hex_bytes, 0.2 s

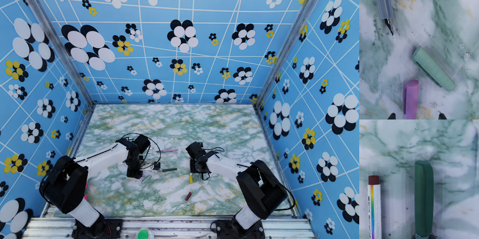R 104 874 377, 0 94 33, 100 0 0, 10. L -203 850 333, 1 100 -5, 4 -5 -100, 42. Camera 895, 0 78 62, 100 0 0

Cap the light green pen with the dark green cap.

8038057F97FF8077FCFFF8077F97F57F880C7F990C
